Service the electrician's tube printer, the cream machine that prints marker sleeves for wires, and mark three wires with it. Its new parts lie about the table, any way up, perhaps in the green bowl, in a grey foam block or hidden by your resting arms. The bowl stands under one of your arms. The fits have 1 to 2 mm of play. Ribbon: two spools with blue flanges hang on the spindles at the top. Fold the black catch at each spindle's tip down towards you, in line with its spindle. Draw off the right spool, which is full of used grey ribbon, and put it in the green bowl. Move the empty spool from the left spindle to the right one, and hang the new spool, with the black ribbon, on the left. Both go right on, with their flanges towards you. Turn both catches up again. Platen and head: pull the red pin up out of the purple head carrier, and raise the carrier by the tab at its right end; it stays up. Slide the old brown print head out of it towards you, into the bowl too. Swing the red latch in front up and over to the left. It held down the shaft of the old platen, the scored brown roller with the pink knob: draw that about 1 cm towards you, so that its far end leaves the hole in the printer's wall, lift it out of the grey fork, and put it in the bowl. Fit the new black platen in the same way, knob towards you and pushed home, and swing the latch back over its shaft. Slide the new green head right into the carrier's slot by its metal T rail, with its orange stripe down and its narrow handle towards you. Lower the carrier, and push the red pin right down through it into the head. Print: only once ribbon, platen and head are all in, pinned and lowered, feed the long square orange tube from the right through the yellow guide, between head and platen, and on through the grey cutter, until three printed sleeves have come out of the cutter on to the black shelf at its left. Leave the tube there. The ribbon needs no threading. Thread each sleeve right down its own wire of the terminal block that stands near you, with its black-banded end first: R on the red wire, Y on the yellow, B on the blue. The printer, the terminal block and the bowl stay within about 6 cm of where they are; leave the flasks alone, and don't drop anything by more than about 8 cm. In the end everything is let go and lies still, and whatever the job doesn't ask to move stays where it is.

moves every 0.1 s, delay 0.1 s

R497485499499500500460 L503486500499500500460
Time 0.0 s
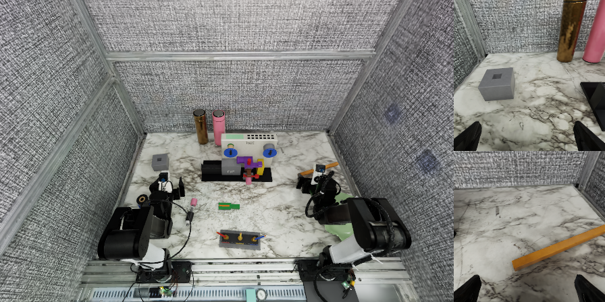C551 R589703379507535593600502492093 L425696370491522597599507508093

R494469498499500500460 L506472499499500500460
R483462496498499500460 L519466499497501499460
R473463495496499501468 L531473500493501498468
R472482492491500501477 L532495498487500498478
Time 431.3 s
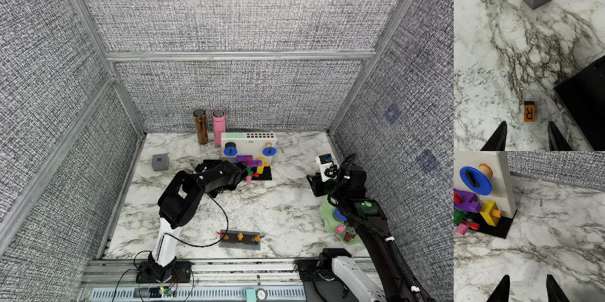C551 R576670357478556580597501526035 L463707366438571534549500587041

hold
hold
L500508503
L498516506501500499500
L496523508
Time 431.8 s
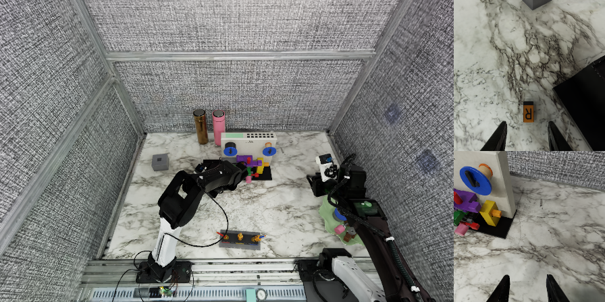C551 R576670357478556580597501526035 L463707366438571534549500587041

L494525508
L495517508
L493514508
L493512507500499500500
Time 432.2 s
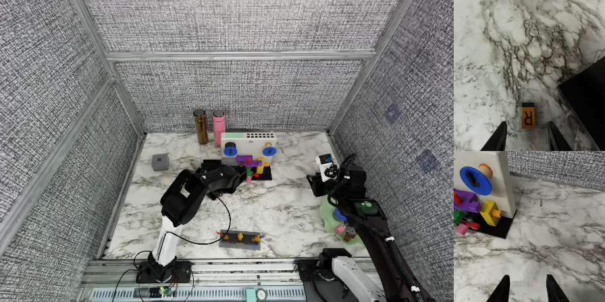C551 R576670357478556580597501526035 L463714367439571535549499587041

L492512505
L492511504498499501500
L494507503
L495504503
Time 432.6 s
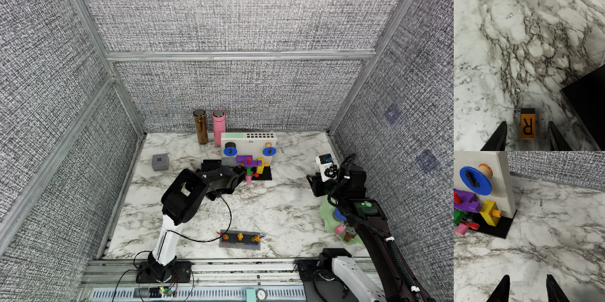C551 R576670357478556580597501526035 L461717368438571534548499588041

L497505503
L498507503
L497507503
L496508502
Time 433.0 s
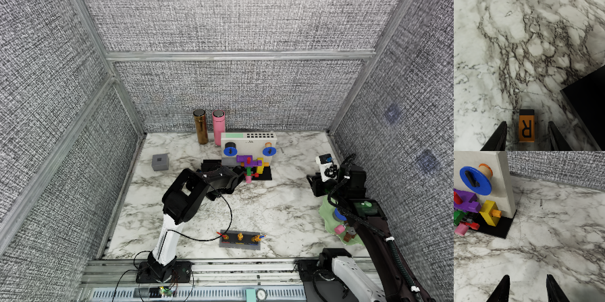C551 R576670357478556580597501526035 L461719368438571534548500588041

L496508502
L496507501
L496505502
L496503502
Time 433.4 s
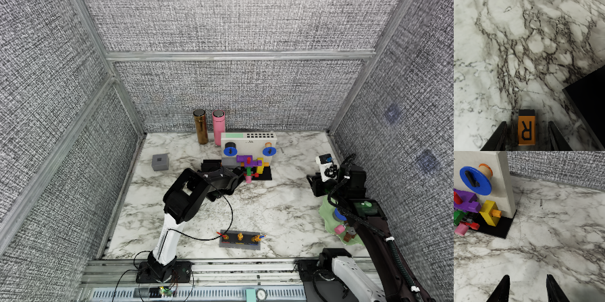C551 R576670357478556580597501526035 L461721368438571534548500588041

L496502502
L496502501
L496502501
L496502501
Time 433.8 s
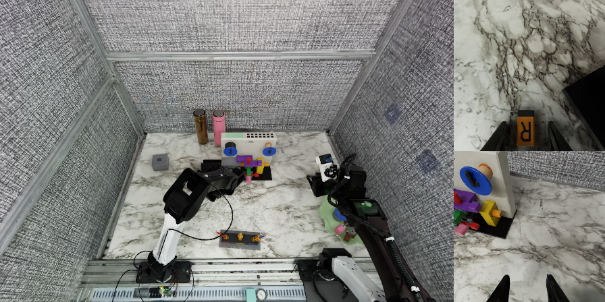C551 R576670357478556580597501526035 L461721368438571534548499588041

L498501500
hold
hold
hold
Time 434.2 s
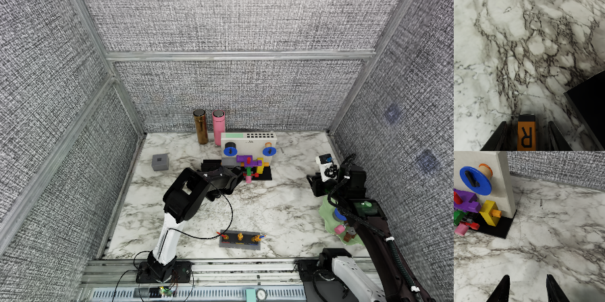C551 R576670357478556580597501526035 L460721368438571533548501588041

L500500500500501500460
L500500500500500500460
L500500500500500500481
L501500500500500499485
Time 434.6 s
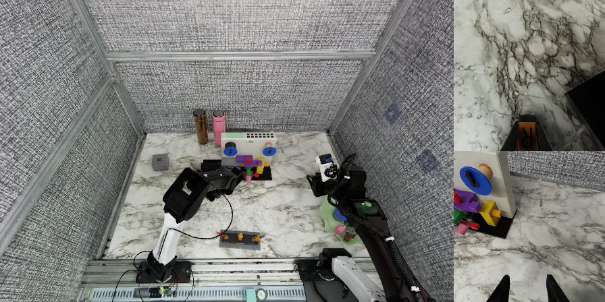C551 R576670357478556580597501526035 L460721368438571534548501588015

L501500500500500499485
L501500500500500499485
L501488500
L501475500
L501476499
L502477501
L503480502
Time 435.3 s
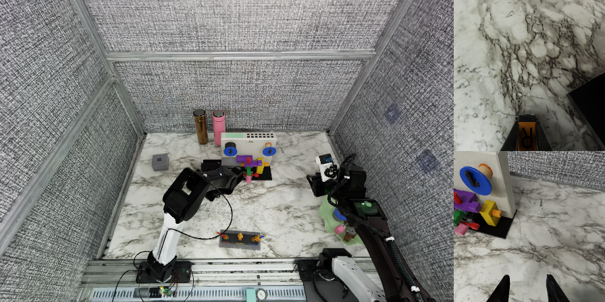C551 R576670357478556580597501526035 L459720368437570532548503588016

L503484502
L503484503
L504484503502500498490
L504486503502500498490
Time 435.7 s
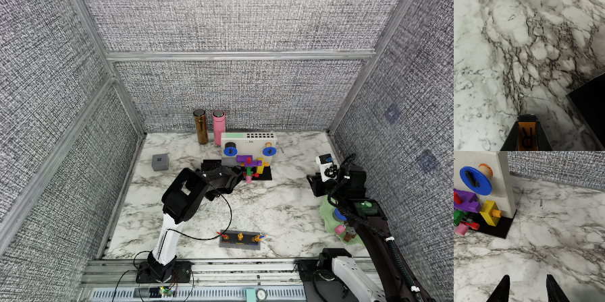C551 R576670357478556580597501526035 L459718368437570532548503588016

L502492502
L500498499
hold
L500502499
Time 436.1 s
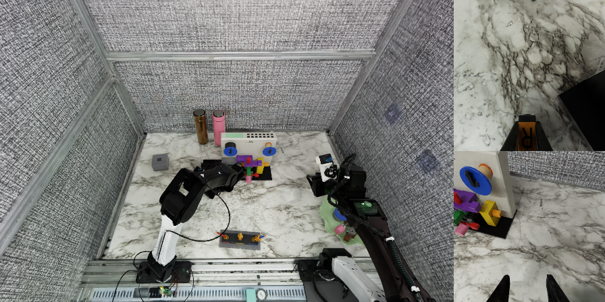C551 R576670357478556580597501526035 L460715368438571534548501588016

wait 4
L502499494496507500490
L503497488492514500490
L504494483489519500490
L507492484488522500490
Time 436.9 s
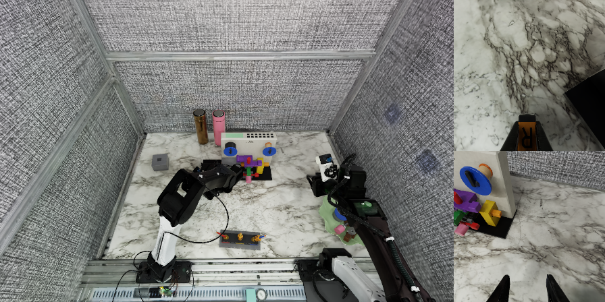C551 R576670357478556580597501526035 L459714366439572533553506584016

L511494485487525499490
L511496484486525500490
L510497483485526500490
L511497483486526500490
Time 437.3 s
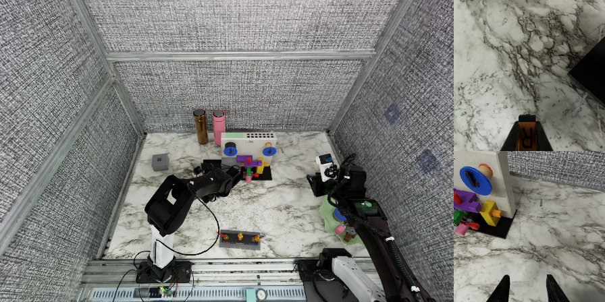C551 R576670357478556580597501526035 L460711360447577536570516569016

L511497482486526500490
L511497482486526500490
L511497483485526500490
L510498482485526500490
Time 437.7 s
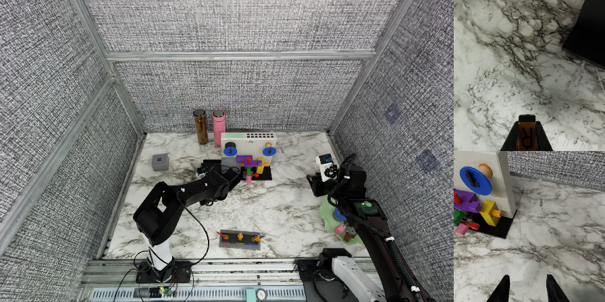C551 R576670357478556580597501526035 L462708354456582536585524548016

L509498481485526500490
L508498479485526501490
L508498478484526501490
L508497478484526501490
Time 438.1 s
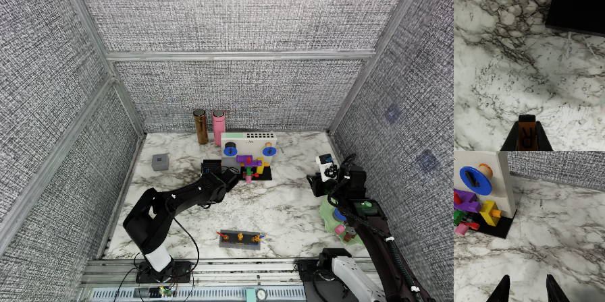C551 R576670357478556580597501526036 L464706349466588534593528523016

L508498477484526501490
L507498476484526502490
L507498476484526501490
L507498476484526501490
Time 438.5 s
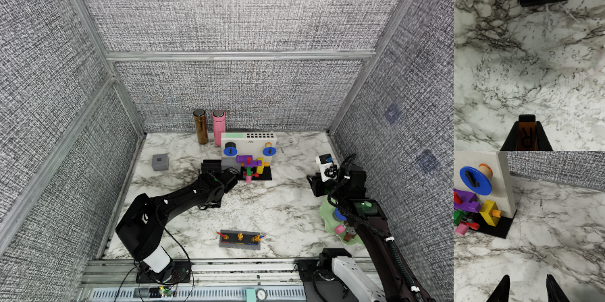C551 R576670357478556580597501526036 L466703344473592528595530496016

L507497477485526501490
L508496477485527500490
L509495477485526500490
L509494478485526499490
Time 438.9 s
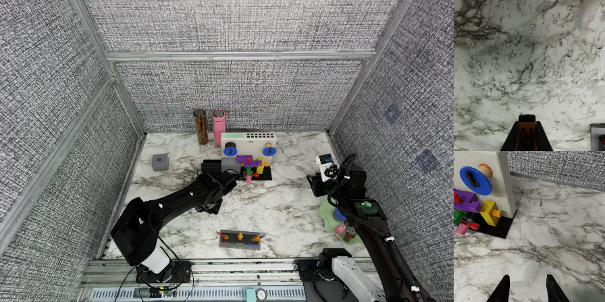C551 R576670357478556580597501526036 L467702337477595519591528469016

L510492479485526499490
L511491480486526498490
L512490480486526498490
L511490479486526498490
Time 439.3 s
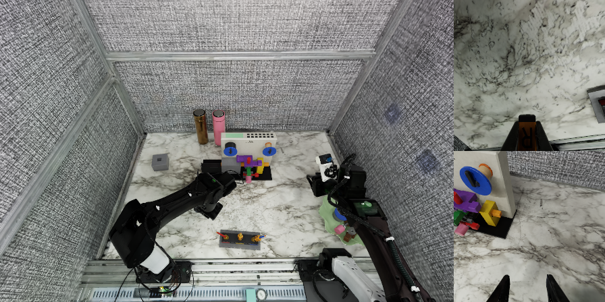C551 R576670357478556580597501526036 L468700330480597509580522444016

L510490479486525498490
L510491479485525498490
L510491478485525498490
L510491478485526498490
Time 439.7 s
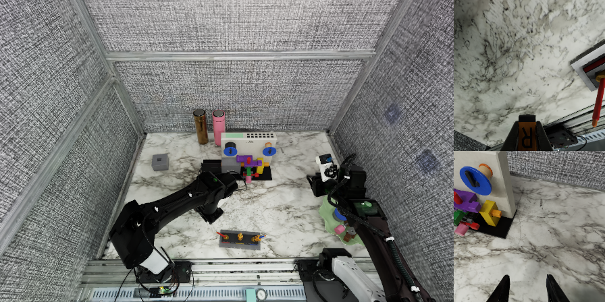C551 R576670357478556580597501526036 L470697324481598500565513425016

L509493478484526499490
L508494477484525499490
L508495477483525500490
L508496477483525500490
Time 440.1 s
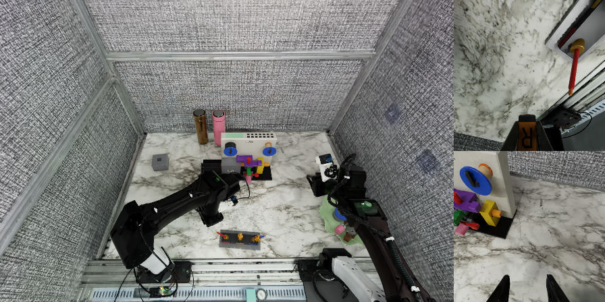C551 R576670357478556580597501526036 L471694319481598492545502410016

L511501480485522500490
L512505484487517499490
L513507487490513499490
L511507491492509498490
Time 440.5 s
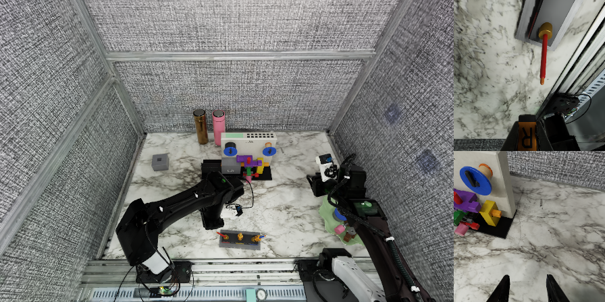C551 R576670357478556580597501526036 L473693313478596484526490404016

L511507494495505498490
L510509496496503499490
L511511497497502500490
L512513497497501500490
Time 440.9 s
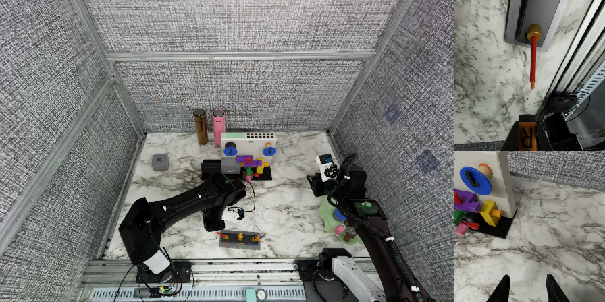C551 R576670357478556580597501526036 L474694312477596482520487403016

L511512498
L510509499
L508508499
L507507498
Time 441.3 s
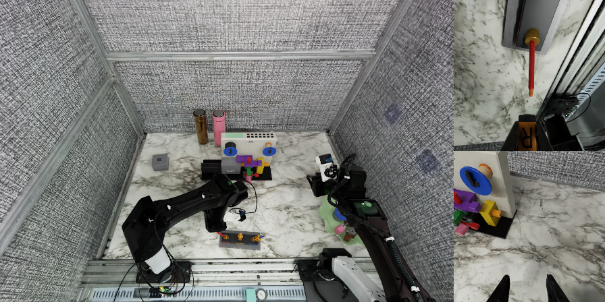C551 R576670357478556580597501526036 L475695312476595482519486403016

L507507498
L507507498
L506506499
L504504499
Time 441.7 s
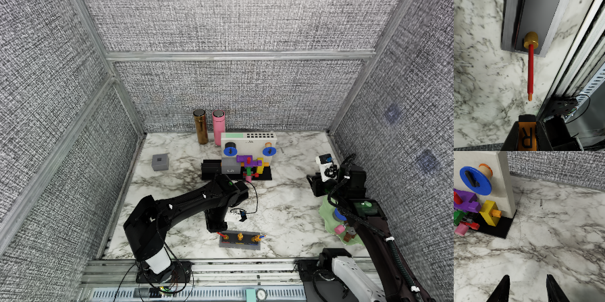C551 R576670357478556580597501526036 L476697312477595481519485403016

L502502499
hold
hold
hold
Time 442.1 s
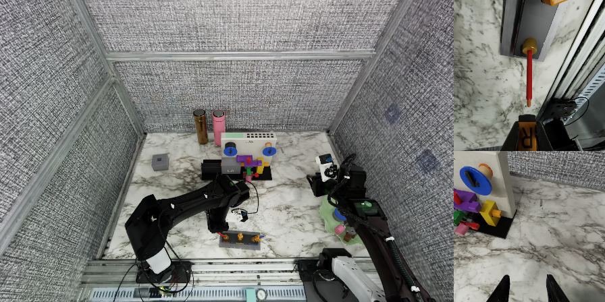C551 R576670357478556580597501526036 L477697311478595480519484403016

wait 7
L500500500500500499490
L502501500
L502502500499500498490
L503502500
L503501500
L502500501
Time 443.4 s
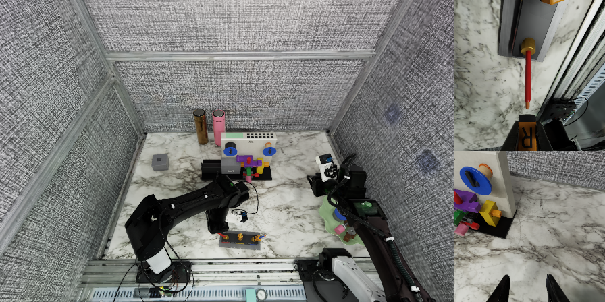C551 R576670357478556580597501526036 L477698311478595479520484403016

L502500501
L502500501
hold
hold
hold
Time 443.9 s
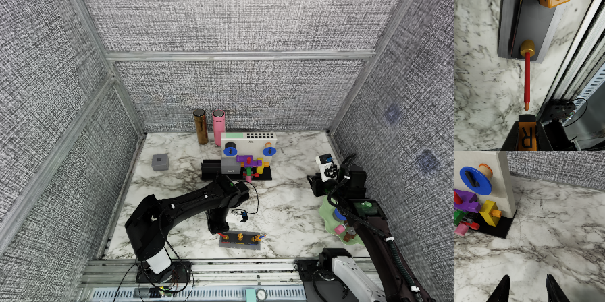C551 R576670357478556580597501526036 L477698311479595479520483403016

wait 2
L502502501
L504504501
L505506501
L506507500
L506507500
L506507499
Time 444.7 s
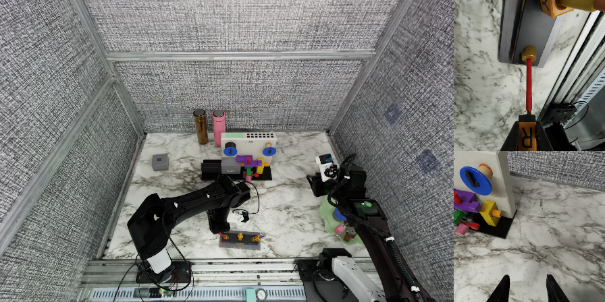C551 R576670357478556580597501526036 L479700311479595479519483403016

L505508499
L504508498
L504507499
L503504499
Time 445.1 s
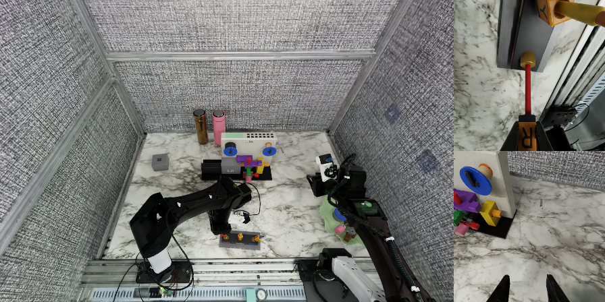C551 R576670357478556580597501526036 L480702311479595479518482403016

L502503499
L501502499
L501502499
L501502499
hold
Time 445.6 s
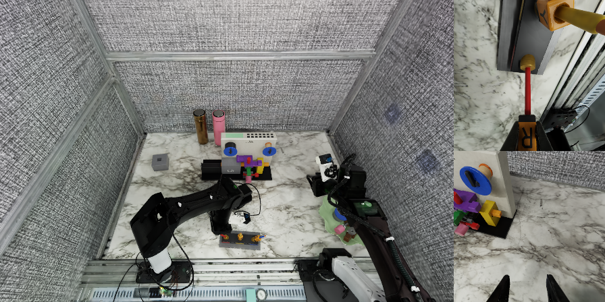C551 R576670357478556580597501526036 L480702311479596479519483403016

hold
hold
hold
hold
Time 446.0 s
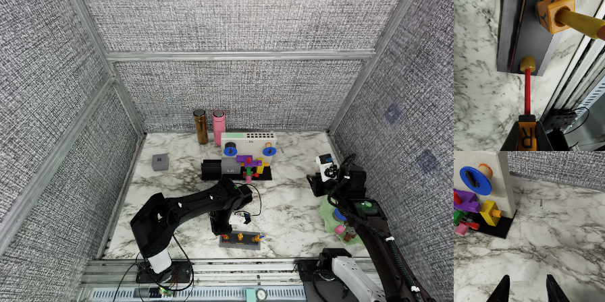C551 R576670357478556580597501526036 L480702311479596479520483403016

L503505501500500499490
L507509501501500498490
L509513501
L510513500
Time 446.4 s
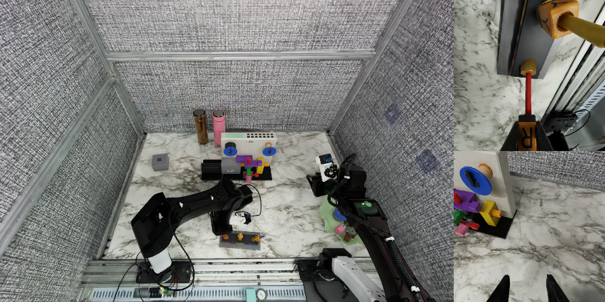C551 R576670357478556580597501526036 L481704311480596480519483403016

L511513501
L510512500
L508509500
L506508500
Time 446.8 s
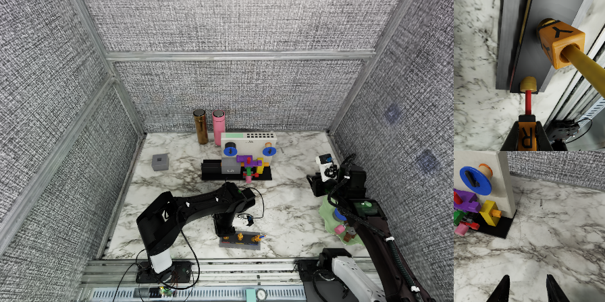C551 R576670357478556580597501526036 L484708311480596480519484403016

L506507500
L505507500
L505507500
L505507500
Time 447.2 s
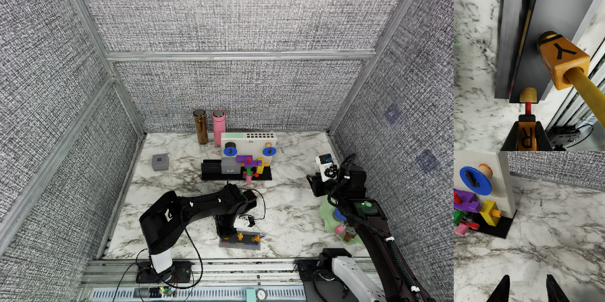C551 R576670357478556580597501526036 L485711311481596480519484403016

L505506500
L504506499499500500490
L503504499
L502502500
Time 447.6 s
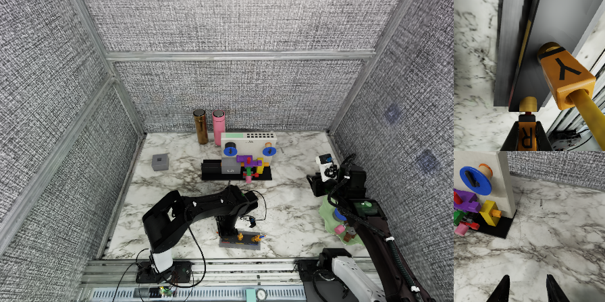C551 R576670357478556580597501526036 L486713311480596480519484403016

hold
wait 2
L501500500500500500521
L501500500500500500521
L501500500500500500517
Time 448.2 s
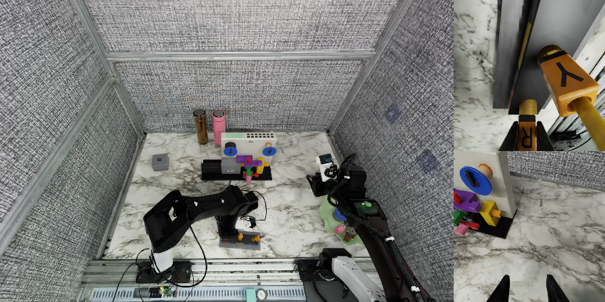C551 R576670357478556580597501526036 L487713311480596480519483403026

hold
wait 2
L496483502
L490468504
L485453506
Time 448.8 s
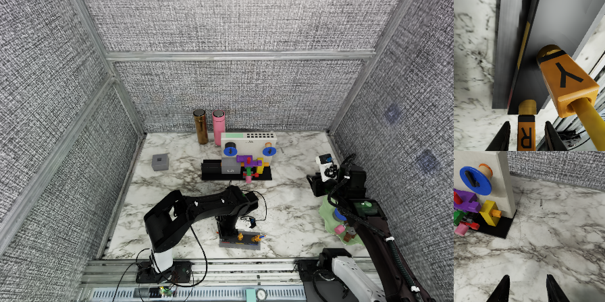C551 R576670357478556580597501526036 L486712310480596479519483403035

L480444506501499498500
L475450512505495495500
L472461516509491494500
L472472519512487492500
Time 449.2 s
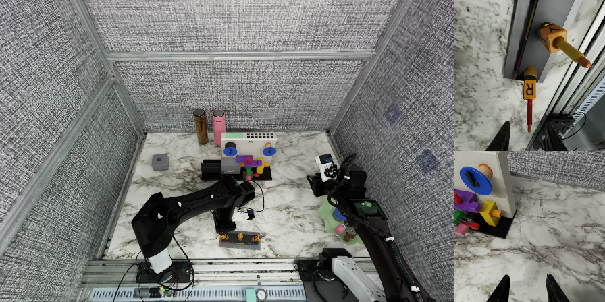C551 R576670357478556580597501526036 L484699313486597482523485404035

L474480521514486491500
L476485523516485491500
L480486527517484489500
L482485529519483488500
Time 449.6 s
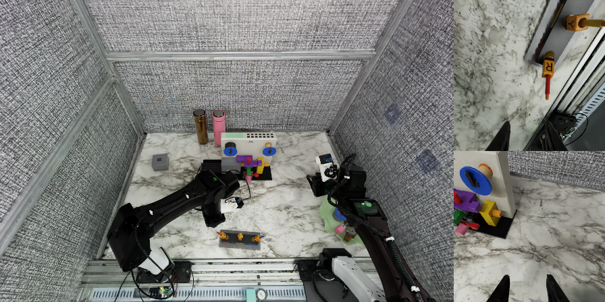C551 R576670357478556580597501526036 L477692318498600491535492407035

L483485530519483488500
L484485531519483488500
L484485531519483488500
L484484532520482488500
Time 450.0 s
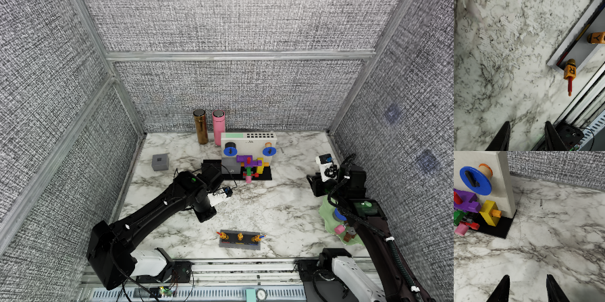C551 R576670357478556580597501526036 L471688325510599507551501414035

L484483532520482487500
L484481533521482487500
L484481534521482487500
L484481534521482487500
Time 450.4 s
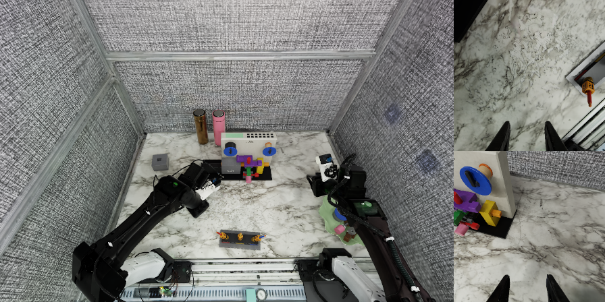C551 R576670357478556580597501526036 L466685332519595524566506425035

L484480534521482486500
L484478535522482486500
L485476535522482486500
L486475535522483486500
